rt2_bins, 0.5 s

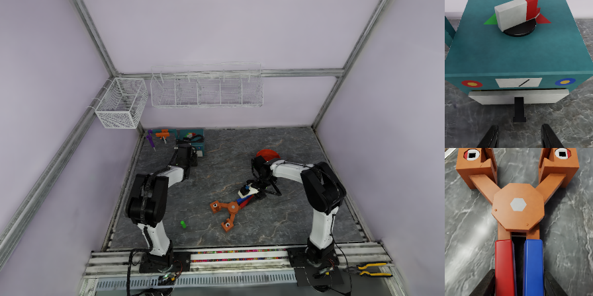R 244 -47 28, -35 61 -71, 87 49 0, 40. L 482 233 79, 79 -2 -62, -2 -100 1, 40. Camera -106 77 873, 63 -2 -78, -3 -100 0

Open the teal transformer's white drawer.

0 128 128 128 128 128 128 255 128 128 128 128 128 128 148
